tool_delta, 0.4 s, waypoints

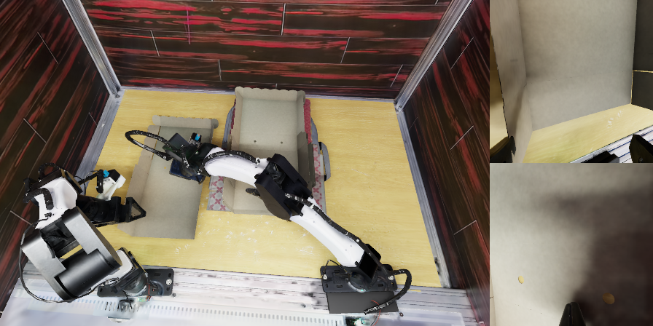R -220 873 529, -41 83 37, 88 47 -7, 0. L -335 796 333, 47 86 19, 88 -46 -7, 89. Camera 889, -1 84 54, 100 1 0

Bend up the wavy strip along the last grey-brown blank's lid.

R496505505499499499500 L503501477513499500499
